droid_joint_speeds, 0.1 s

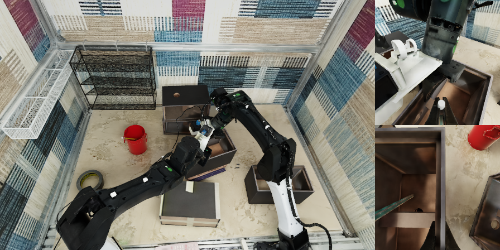R joints 24 134 138 -84 -31 -83, 407 -32 160, -8 54 -84, 95 30 10, 9. L joints -48 88 59 10 -10 3, 344 -32 225, 75 -57 -34, -63 -77 -10, 4. Camera -118 92 888, 64 -7 -77, -7 -100 3

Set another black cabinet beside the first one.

[0.01, 0.01, 0.01, 0.00, -0.01, 0.02, 1.00, 0.00, 0.00, -0.01, 0.03, 0.00, 0.01, 1.00]
